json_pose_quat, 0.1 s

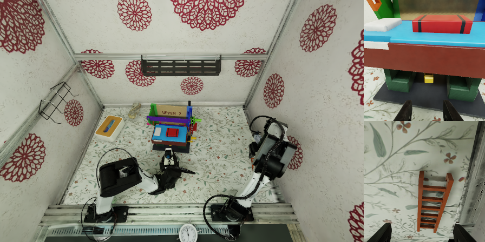R 272 -494 70, -14 5 -99, -8 -100 -3, 65. L 288 5 92, 99 4 -12, 4 -100 0, 33. Camera -130 -64 879, 64 0 -77, -1 -100 0
{"right": {"position": [0.272, -0.494, 0.070], "rotation": [0.020, -0.996, 0.041, 0.070], "gripper": 0.065}, "left": {"position": [0.288, 0.005, 0.092], "rotation": [0.012, -0.749, -0.013, -0.662], "gripper": 0.033}}

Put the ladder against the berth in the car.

{"right": {"position": [0.259, -0.500, 0.064], "rotation": [0.014, -0.991, 0.060, 0.122], "gripper": 0.067}, "left": {"rotation": [0.013, -0.749, -0.013, -0.662]}}
